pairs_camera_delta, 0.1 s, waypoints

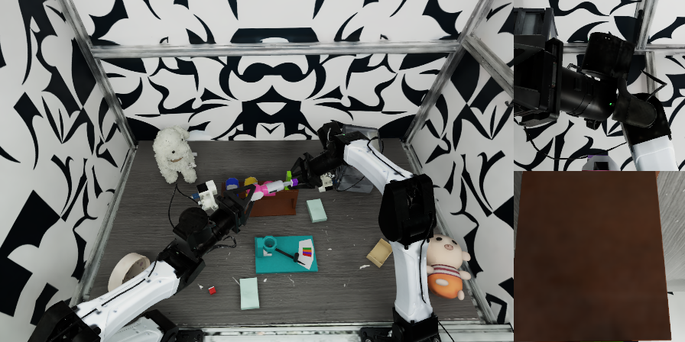R 111 32 934, -73 45 51, 2 77 -64, 45. L -15 59 744, 66 -59 48, 1 -63 -78, 40. Camera 889, 0 -63 -78

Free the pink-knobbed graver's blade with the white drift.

R: position x=-2 y=-3 z=+0 rotation rx=+0.8 ry=+0.5 rz=-0.5 grip=+1 | L: position x=+0 y=-1 z=-1 rotation rx=+0.2 ry=-0.2 rz=-0.2 grip=-40
